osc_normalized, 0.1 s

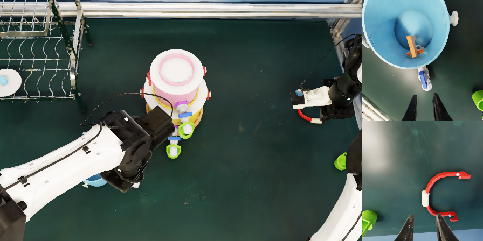R 398 -432 63, 0 0 -100, 100 -7 0, 31. L 230 87 86, 4 11 -99, 83 -55 -3, 21. Camera -4 4 866, 43 -6 -90, -3 -100 5

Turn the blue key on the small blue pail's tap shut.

[0.006, -0.011, -0.061, -0.012, 0.011, 0.000, 0.33, 0.006, 0.009, -0.037, -0.015, 0.002, -0.010, 0.53]
